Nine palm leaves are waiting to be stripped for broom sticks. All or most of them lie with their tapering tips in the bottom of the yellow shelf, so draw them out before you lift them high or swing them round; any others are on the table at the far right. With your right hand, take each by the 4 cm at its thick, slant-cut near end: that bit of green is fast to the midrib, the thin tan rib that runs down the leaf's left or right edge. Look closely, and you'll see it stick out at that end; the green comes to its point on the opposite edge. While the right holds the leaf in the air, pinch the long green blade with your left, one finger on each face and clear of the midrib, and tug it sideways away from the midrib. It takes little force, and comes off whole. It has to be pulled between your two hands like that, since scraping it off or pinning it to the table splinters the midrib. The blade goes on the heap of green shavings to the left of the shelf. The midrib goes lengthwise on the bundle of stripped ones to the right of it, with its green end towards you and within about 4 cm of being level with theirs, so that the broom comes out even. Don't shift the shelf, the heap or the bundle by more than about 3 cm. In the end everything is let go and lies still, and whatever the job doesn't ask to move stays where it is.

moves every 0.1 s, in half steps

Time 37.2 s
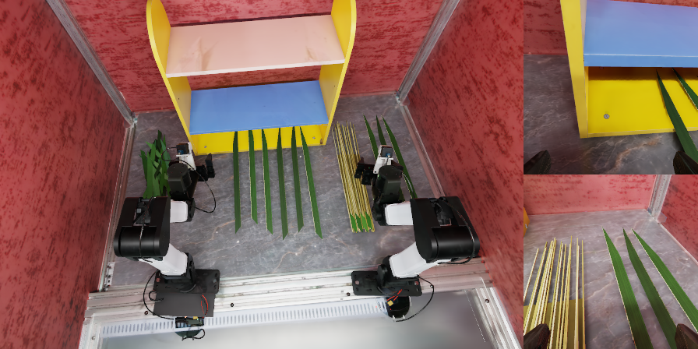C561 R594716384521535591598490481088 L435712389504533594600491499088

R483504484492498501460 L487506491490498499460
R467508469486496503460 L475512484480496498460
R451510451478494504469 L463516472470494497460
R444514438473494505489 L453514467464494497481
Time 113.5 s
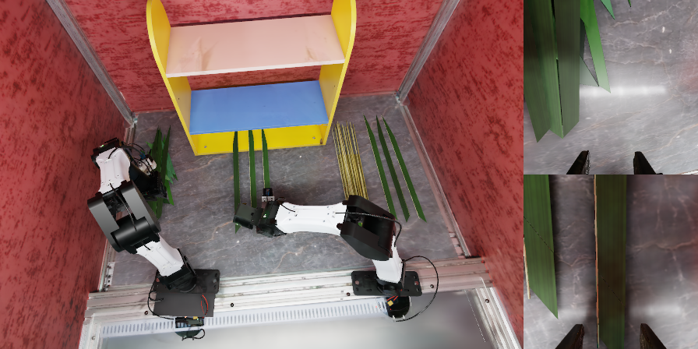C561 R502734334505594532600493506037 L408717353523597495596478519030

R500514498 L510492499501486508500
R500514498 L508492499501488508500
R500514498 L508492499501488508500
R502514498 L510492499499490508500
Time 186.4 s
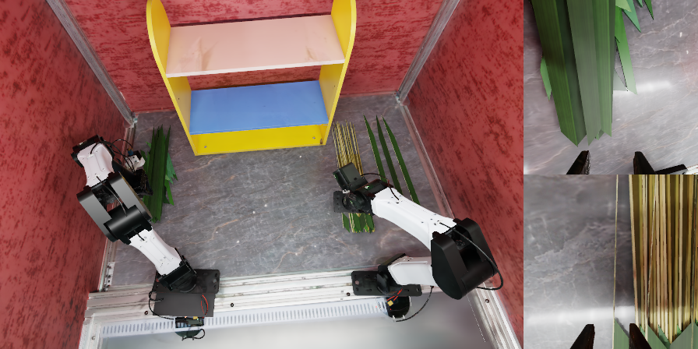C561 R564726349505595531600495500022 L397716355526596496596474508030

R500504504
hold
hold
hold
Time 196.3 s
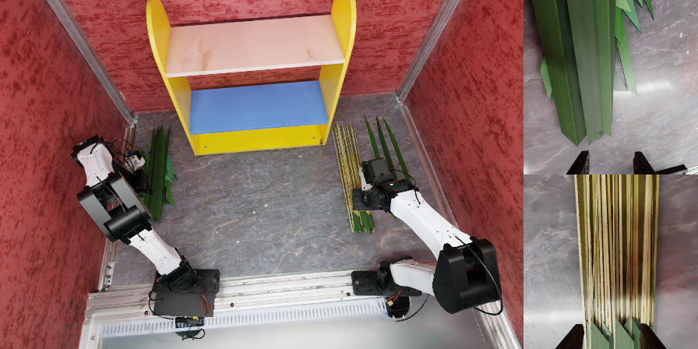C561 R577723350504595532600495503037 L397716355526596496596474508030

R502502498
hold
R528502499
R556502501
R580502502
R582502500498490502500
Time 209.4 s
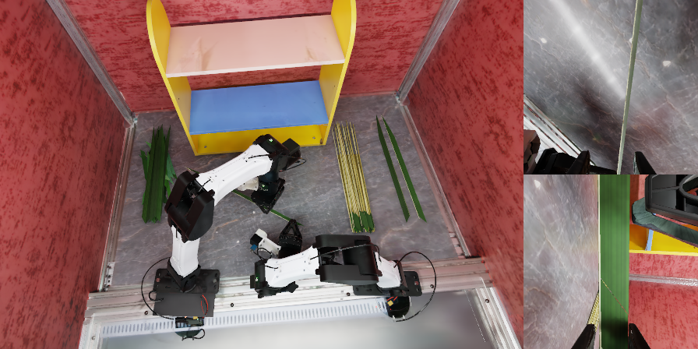C561 R515712327519515597501401515021 L495712338500596473548524584030

L505532507502510496500
L509514509505508494500
L507508509505506494485
L505508507502506496485
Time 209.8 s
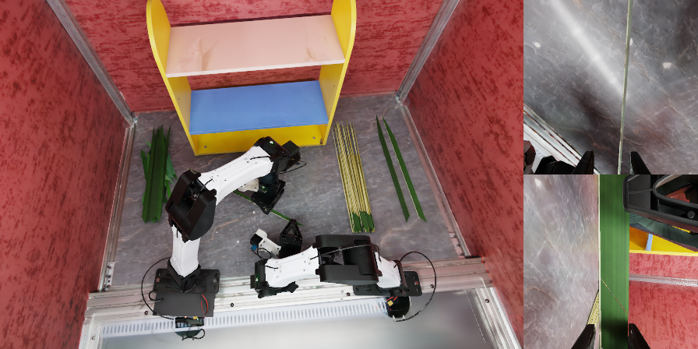C561 R515713327519515597501401515021 L495714338500596473551523583020

L503508506502504496492
L504508504
L504508504
L502508504
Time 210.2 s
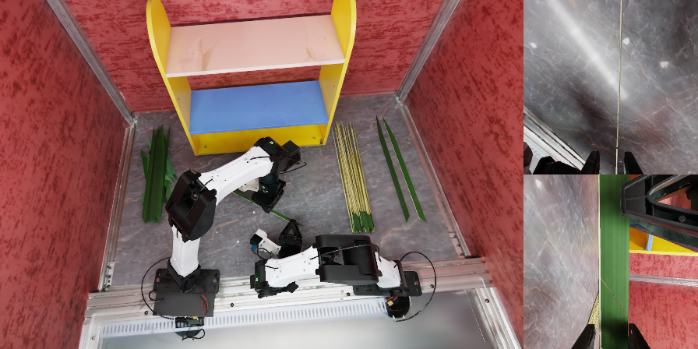C561 R515713327519515597501401515021 L496714339501596474551522583016

L502506502502502498485
L500504502502502500485
L500500500500500500495
L496498498
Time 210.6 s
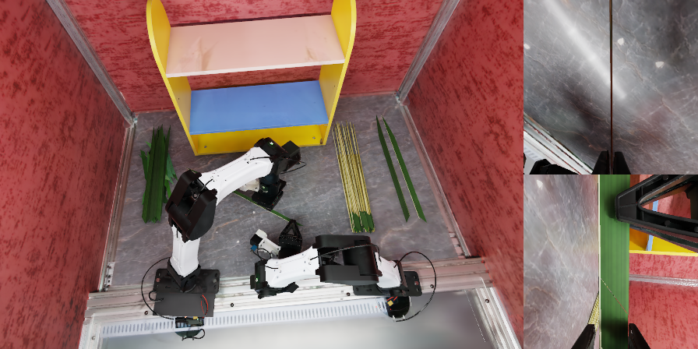C561 R515713327519515597501401515021 L496715339501597475552521583002

L496498498
L496498498
L498484500
L500470502
L499448506
L501430510
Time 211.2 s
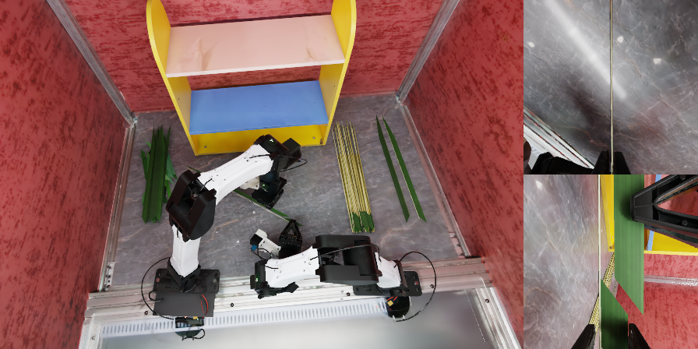C561 R515713327519515597502401515021 L497711340502597475553520583002

L499444508
L494470499
L489494493495500508499
L492498495495498506499
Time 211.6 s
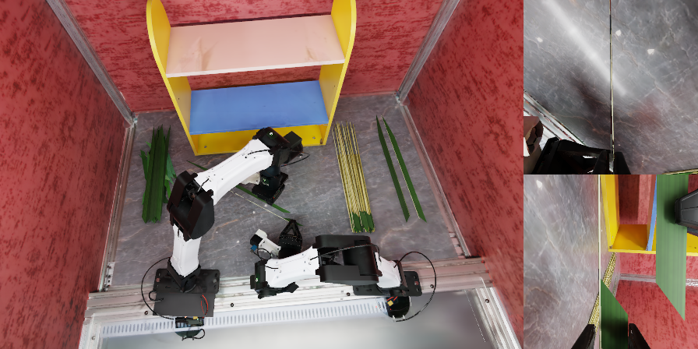C561 R515713327519515597501401515021 L497706340502597475554520582002

hold
hold
L500496504
L502496504
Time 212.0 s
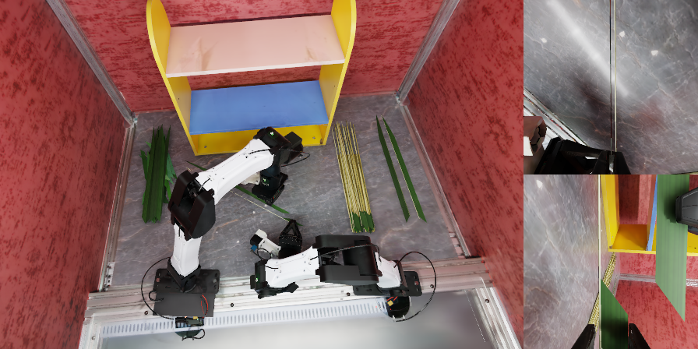C561 R515713327519515597501401515021 L497706340500597474553522582002

hold
hold
hold
hold
R514506497499504510490 L482500502504498504499
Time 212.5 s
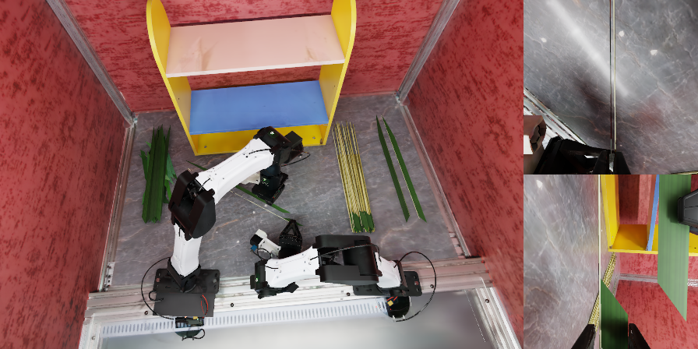C561 R515713327519515597501401515021 L497705340500597474553522582002

R530512497498506520490 L461498504507498509499
R551520495498512536490 L435496506511498515499
R559524494497516550490 L411492507516498520499
R559526494498516560490 L403486509518500520499
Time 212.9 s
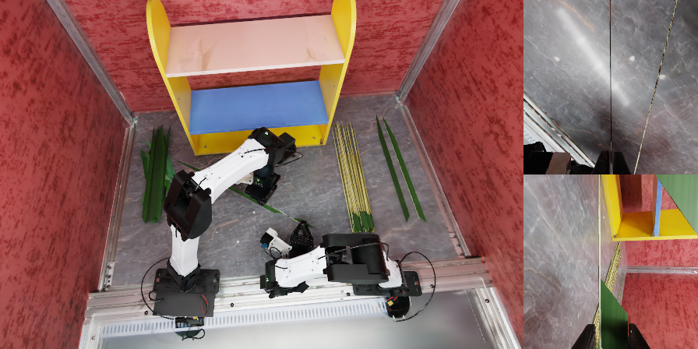C561 R525715327522518596512402515021 L489707341494597475549524584002

R559526496500516566490 L401484510520504520499
R555526497501516570490 L405490511518508520499
R549524497503516571490 L406494511516510520499
R544522500503516571490 L408498513514514517499
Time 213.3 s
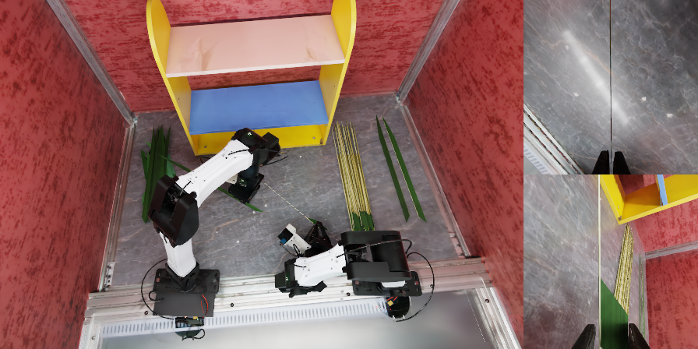C561 R537717327523523594540409512021 L475706342485597480547524585002

R544520502505516571490 L410498515513516515499
R544514504507516571490 L414500516513518513499
R542512506509514569490 L418502518513520511499
R541508510512514567490 L422504520511522511499
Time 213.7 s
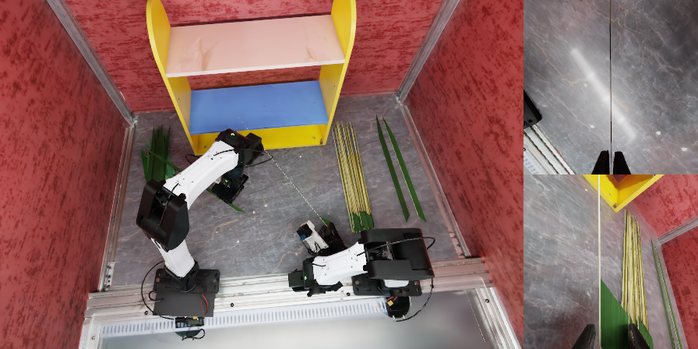C561 R547718327522527594565424507021 L462706343478596482549527583002

R541504514513516568490 L423506523511524511499
R538498520518516566490 L423508523509528509499
R536492522520516564490 L421508522507530509499
R535486528524516563490 L417508524503536508499
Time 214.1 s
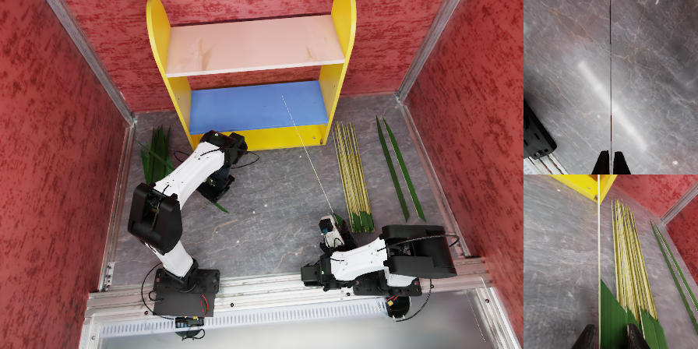C561 R557719330523528593583445496021 L450708345473595483554530578002

R535482532524518561490 L415510526501540508499
R533478535519522556490 L411512525495548508499
R531478535511524551490 L409512525491554509499
R513482527506516537490 L432506521495546508499
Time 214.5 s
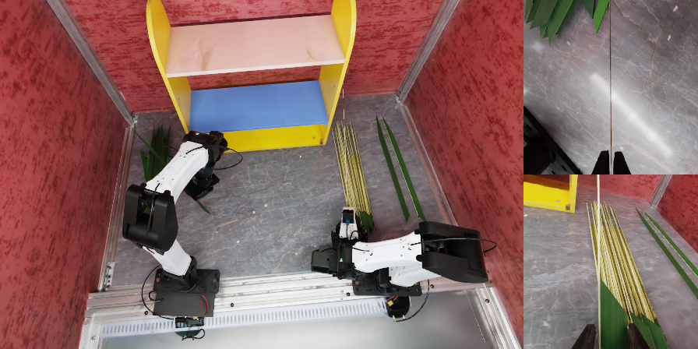C561 R565717333528530591593468482021 L438710347469593481564535568002

R512490521491512527490 L432508521495550508499
R512502517476510522490 L426510521493552509499
R517510514461506524490 L413514522495550510499
R513518507454498522490 L410512521497550512499
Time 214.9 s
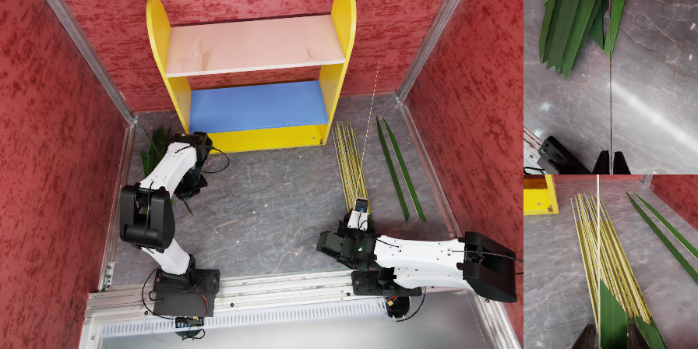C561 R571715337531543585595485473021 L426713349464591480576541550002

R506528501448488517490 L413514524499550510499
R503534494444480515490 L415514526501548510499
R501536490443474512490 L417516530503546510499
R497534490445470513490 L419518530503542510499
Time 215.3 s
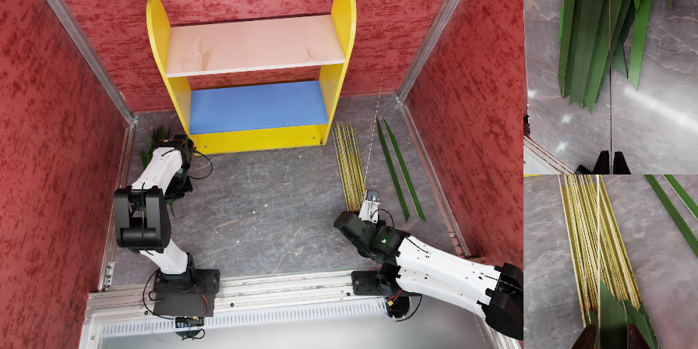C561 R576718337526563573596488476021 L415717350460590481583544535002

R485524490459472510490 L441510528507534511499
R478516494465470511490 L447508529509530511499
R474508497471470513490 L453506528509528511499
R482502502477476514490 L451506525509524509499
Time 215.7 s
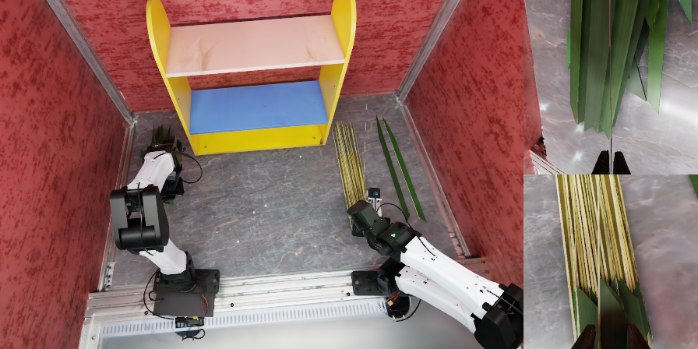C561 R579724335518580557598487487021 L407721352458589485587545522002

R480496504481476514490 L453504524509520509499
R477494506485476513490 L462502522511518509499
R479490510489480511490 L468502521511516509499
R479490512493482509490 L472500519509514509499
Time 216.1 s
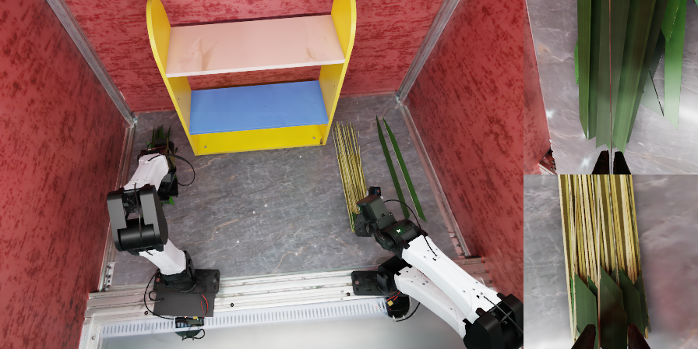C561 R580725334512586549599490494021 L403723353457589487588545516002

R481490512495484510490 L472498519511514509499
R485488515495486510490 L472498519511512511499
R486488517495488510490 L472500515509510511499
R484486519499488508490 L476496516509508509499
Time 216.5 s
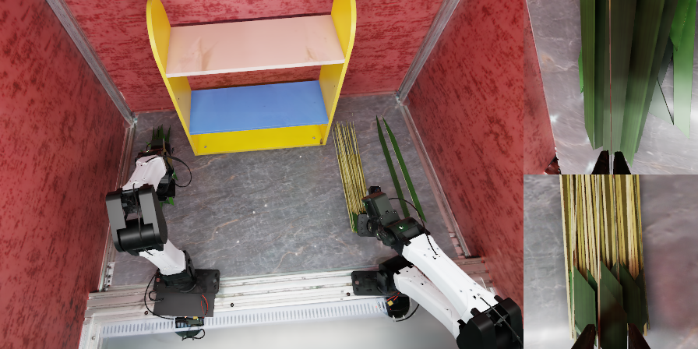C561 R580726334508589544600492498021 L400724354456589489588545513002

R480486518503490508490 L480494516509506509499
R480484518505492507490 L485494515509506509499
R484484521505494507490 L489494513509504509499
R486484521506496505490 L489494513509504509499
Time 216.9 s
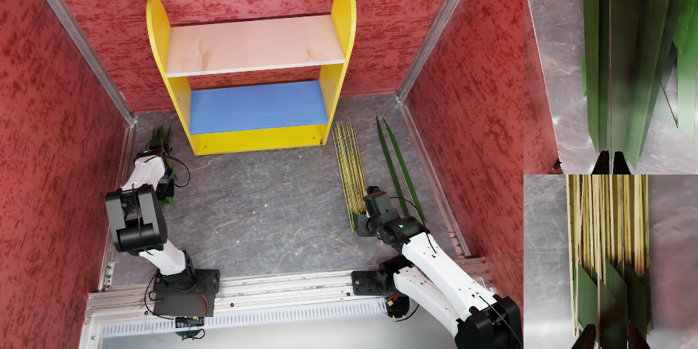C561 R579726334506590543600493501021 L399724354455589490588546512002

R486484521508498505490 L489494511509502509499
R490488517508498505490 L491494509509502507499
R493492511506500503490 L493492509508502505499
R495496508 L495492508506502503499
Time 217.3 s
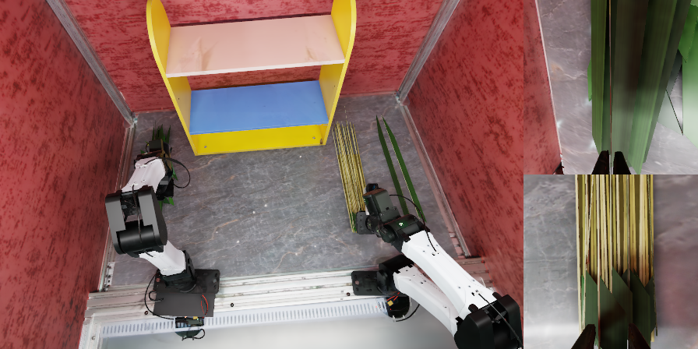C561 R578725335504589545600494502021 L398723355453588493587548512002

R498496504 L498494504
hold
hold
hold
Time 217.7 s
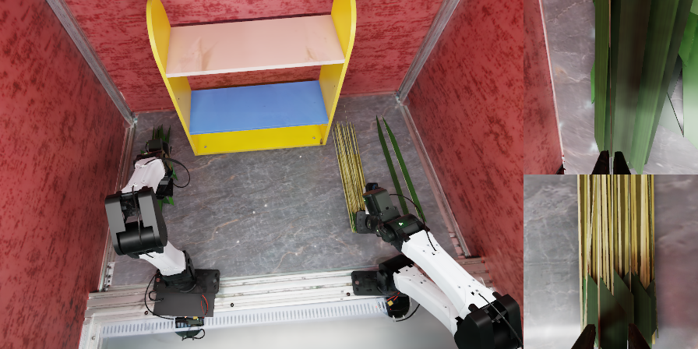C561 R578724336504589545600495502021 L398723356452588494587548512002

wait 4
R502512500490502499490 L502508498496500500499
R500522498478500500490 L502516498492500499499
R500526498476500500490 L502520498490500499499
R499528494476498502490 L502524498488500499499
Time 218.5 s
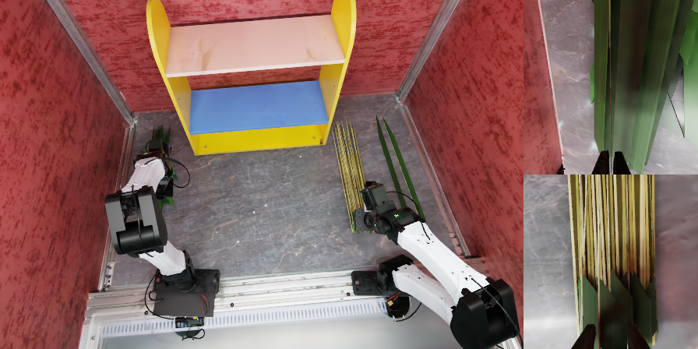C561 R578727336506593537600493501021 L398723355452588493587548512002

R495518493486496503518 L502520498490500499529
R494508495492496503518 L502514500492500499529
R494504495496496504516 L502508502494500499520
R496504496496496504500 L502508502
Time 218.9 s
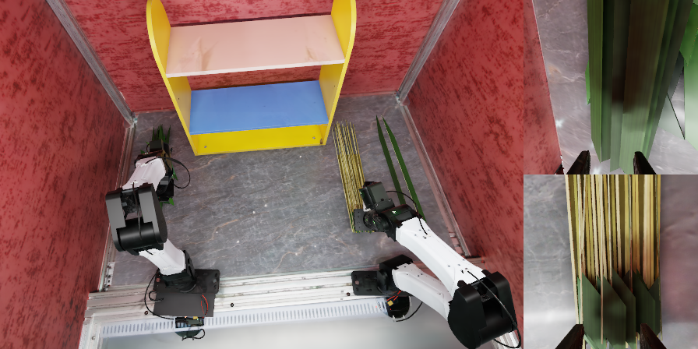C561 R578728336506594534600494501037 L398725355453588492587548511030

R496504496496496502500 L502508502
R498504496 L502508502
R498492496 L502476502
R498478496 L500442502
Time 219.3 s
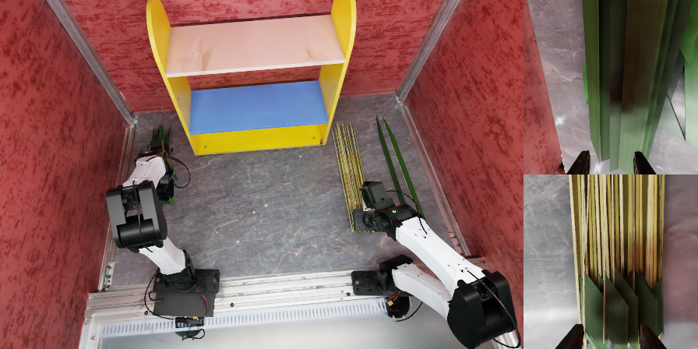C561 R578727337504594534600495502037 L398724355453588489587548510030

R500468496 L500414502
R503476492 L501426494
R525486492 L503452486
R543494494494500499500 L504478482
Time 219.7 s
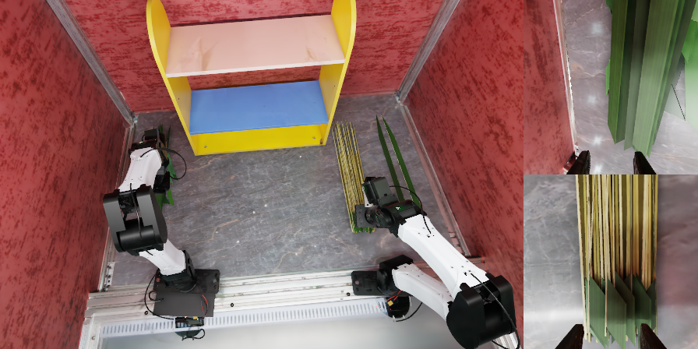C561 R578723338504594534600495502037 L398715357453588491587548510030

R566498502 L503490486
R574498507496494500500 L503492492
R554500505498488500500 L502490498
R551500509498484500500 L502492498
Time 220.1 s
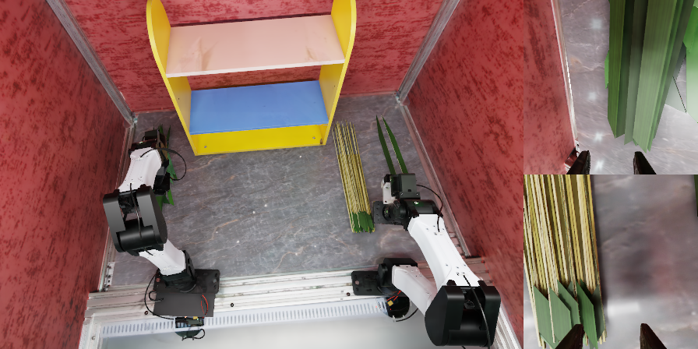C561 R592723339506594532600495496037 L398715356453588488587548509030

R553500513498480500500 L502492500
R559498518500486500500 L500492500
R560498520502482500500 L500494500
R558498520502478500500
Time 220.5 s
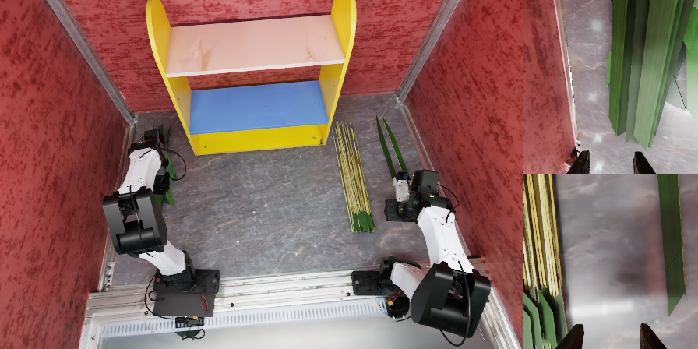C561 R603723341506595531600495497037 L398714355453588489587548510030

R560498520502480500500
R538498518502480500500
R527506515504480502500
R521512510502482502500
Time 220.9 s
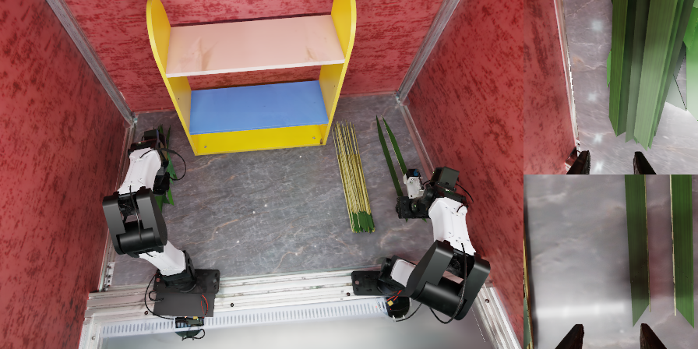C561 R612723343504595531600494503037 L398714355453588489587548510030

R523516508502486502500
R519514510502486502500
R515510510504488502500
R511508509502490502500
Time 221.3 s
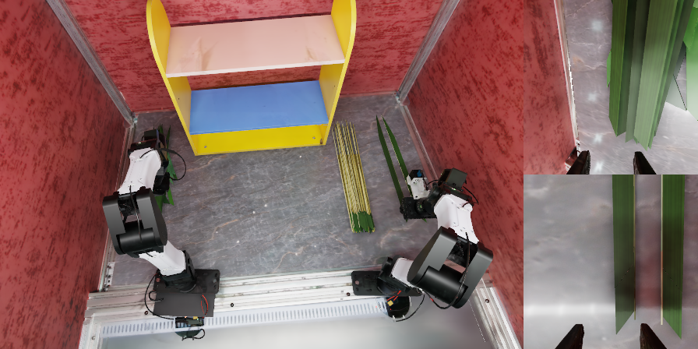C561 R616726344503595531600495507037 L398714355453588489587548510030

R509508507502492502500
R509508507502492504500
R510510505502494504500
R506508505502494504500
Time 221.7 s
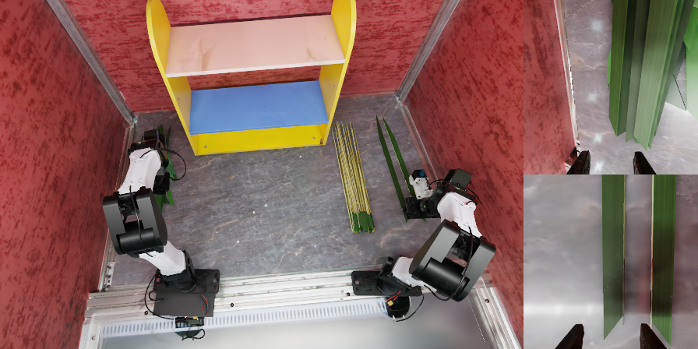C561 R618727345502595531599494509037 L398714355453588489587548510030

R500504504502494504500
R496502504502496504500
R494502501
R492504501
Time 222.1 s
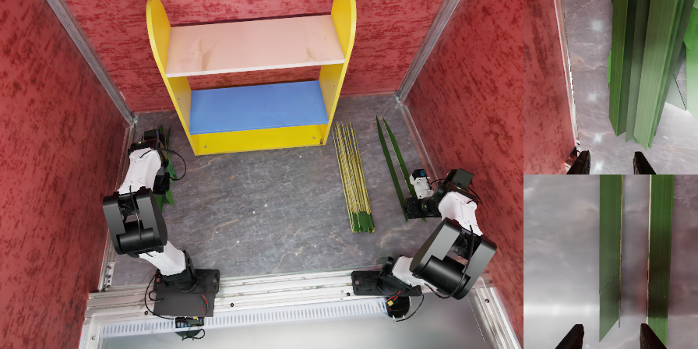C561 R619727346502595532599494510037 L398714355453588489587548510030

R492504499
R494504499
R494502497
R496502498
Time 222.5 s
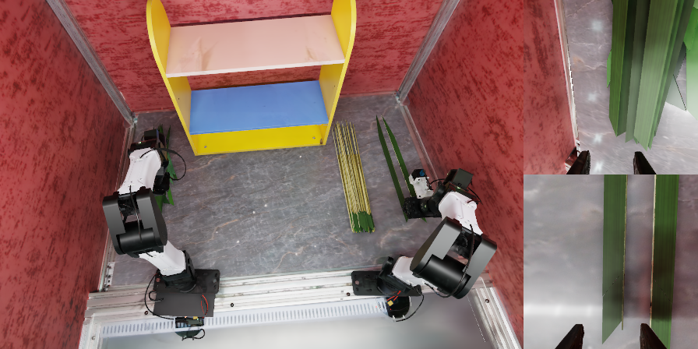C561 R618727346501595532599495511037 L398714355453588489587548510030

R498502498
R498502496
R498502496
hold
hold
R498502498
R498502498
hold
R498502498
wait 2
R502526498498502500500 L523500494503496492500
R506546497500504500500 L543500490504494484500
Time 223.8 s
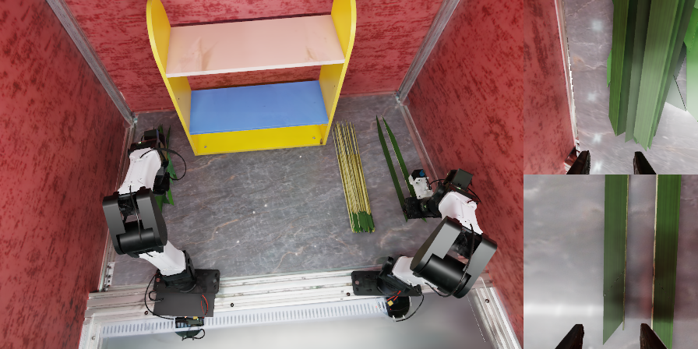C561 R618727346500595532599496511037 L398714355453588489587548511030

R506552497 L547500489504492482500
R508536503502506498500 L554500487502492478500
R513516511507504495500 L550502487502492478500
R513508511507504495500 L548502487502492480500
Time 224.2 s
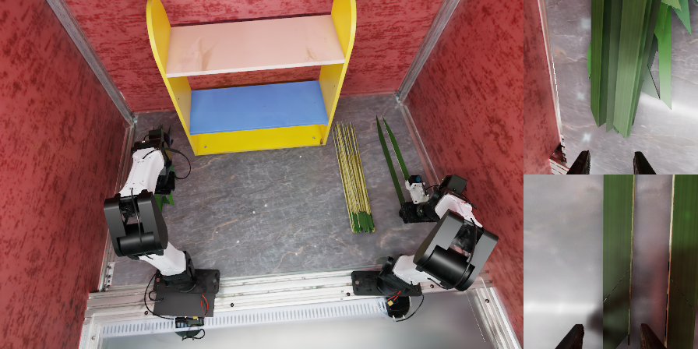C561 R618734344499595530599498510037 L404713354459591490590542514030

R507508507504504496500 L544502486502494482500
R506508503 L537502488502494484500
R504508502 L533502487500496484500
R504508500 L531504487500496484500
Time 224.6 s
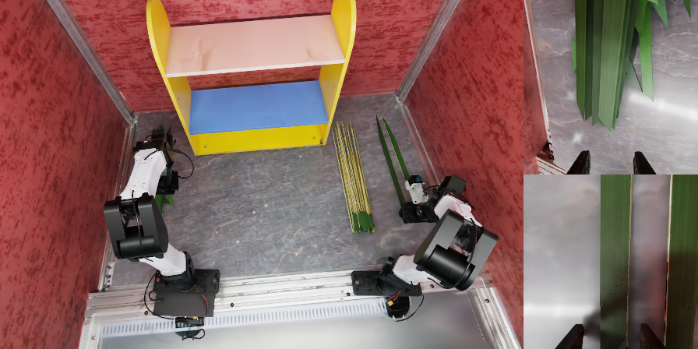C561 R618735345500595531599497510037 L408713353465593490592536518030

R504510500 L531504487499496486500
R504510500 L531502487499496486500
R504508500 L525504488499498488500
R504506500 L519504490497498490500
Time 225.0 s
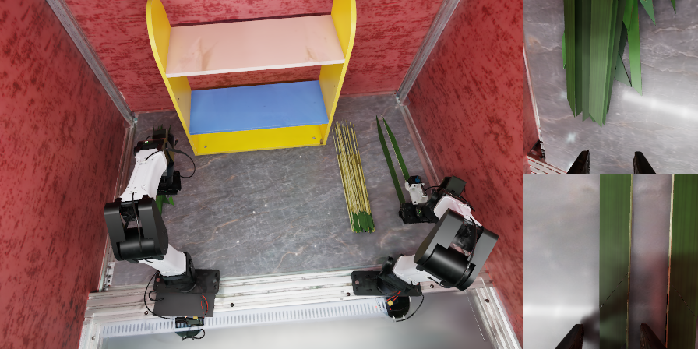C561 R618736345500595532599496510037 L411713353469594491592533519030

R502506500 L515504491497500492500
R502506500 L513504491497500494500
R502506498 L511504493499500494500
R502506498 L511504493499500494500
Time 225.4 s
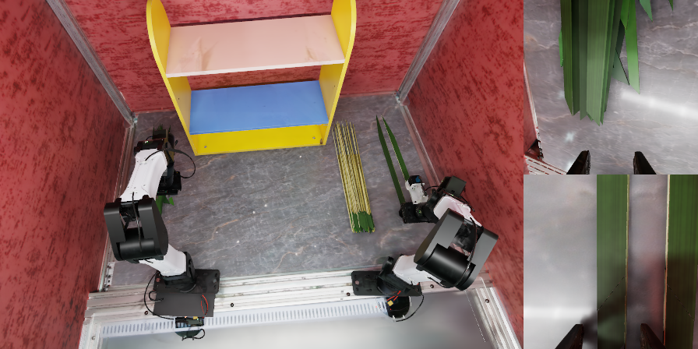C561 R619736345501594533599496510037 L411713353470595490593532520030

R500506496 L509504493
R499506494 L507504493
R499506494 L505504494
R499504492 L503504494
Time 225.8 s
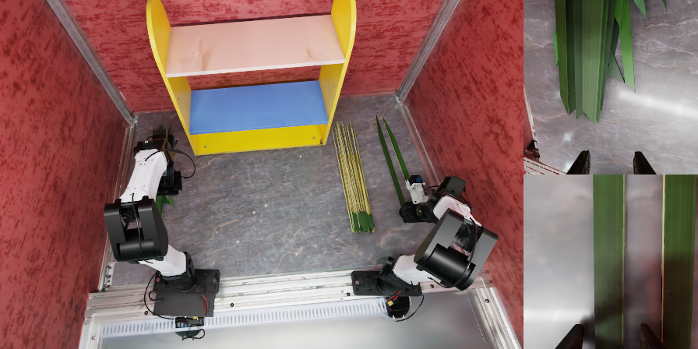C561 R619736346501594534599495509037 L412713352472595491593530520030

R497504492 L501504494
R497504492 L500504496
R497504492 L500504496
R497504492
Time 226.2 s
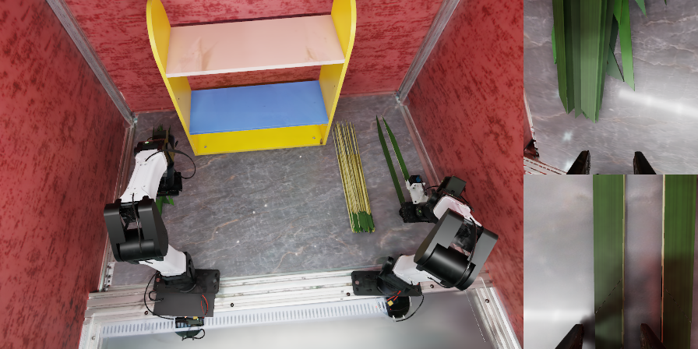C561 R619736346501594534600495509037 L413713352472595490593530520030

R497504492
R497504492
R497504492
R497504492
R497504492496500502481 L526498497503496490500
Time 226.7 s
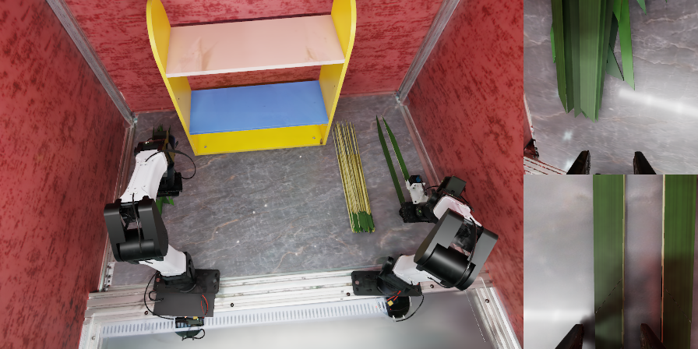C561 R619736346502594534600495509033 L413713352472595490594529520030

R497504492496500502481 L555496489506492480500
R497504494496500502471 L580496484507490471500
R497504494496500502479 L593496477507486465500
R497504494496500502480 L587498478507484467500
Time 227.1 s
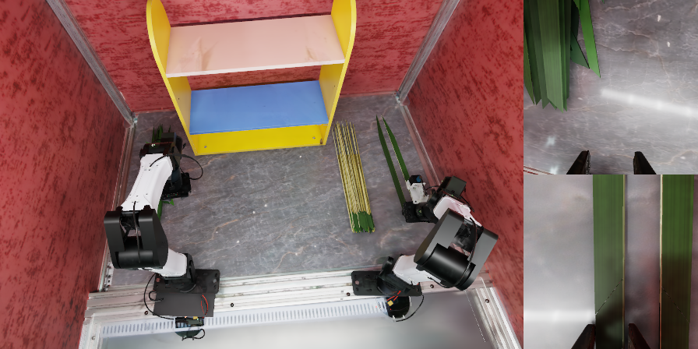C561 R619736346502594534600495509021 L422713350482598494596519523030

R497476490506500501480 L578500480505484468500
R497448486516500502480 L572500483505484470500
R483432486527498507490 L559500488504488476500
R470424501539492510490 L551500489506490482500
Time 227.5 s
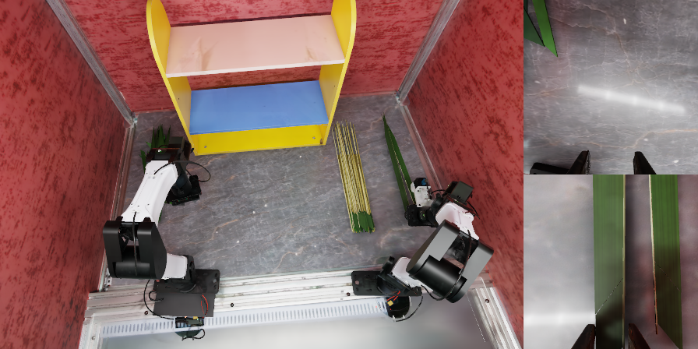C561 R619731342502592538600497504020 L434712346497600496596504529030

R453424511547488513490 L549498493507492487500
R441424512553484517490 L551498495509492489500
R436416516557484518490 L552498499509492489500
R436410518561482518490 L554500501511490489500
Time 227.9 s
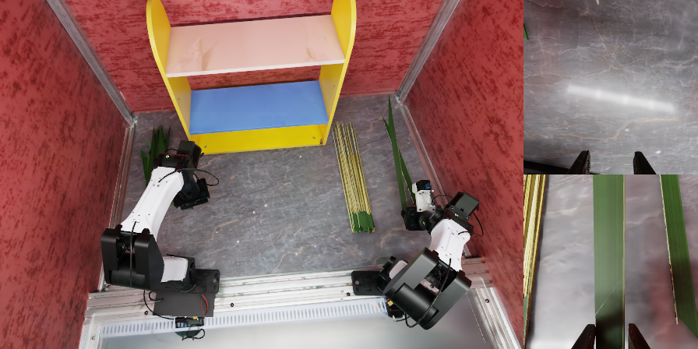C561 R612722340494582558600503505021 L441712344501600499595499530030

R432408517561480518490 L552500503511488489500
R430408515561478518490 L554498503513488489500
R426406513561476516490 L556498503513488487500
R425406511561474516490 L556498503513488485500
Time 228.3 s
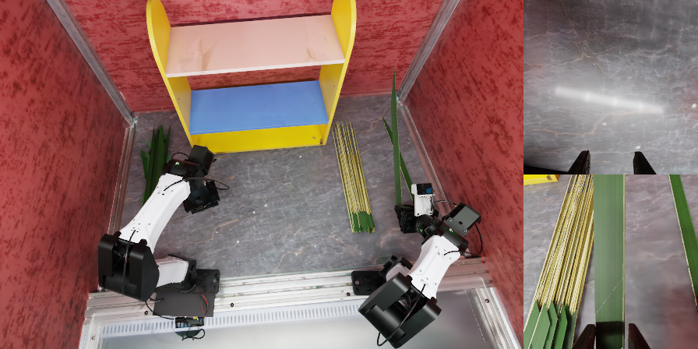C561 R603712340485563576599509513021 L450712342505600504594494533030

R419406508561472518490 L560498504516488483500
R415408506559470518490 L564496504516486483500
R410412499552466519490 L568496505518486480500
R408416495549462517490 L570494507518484478500
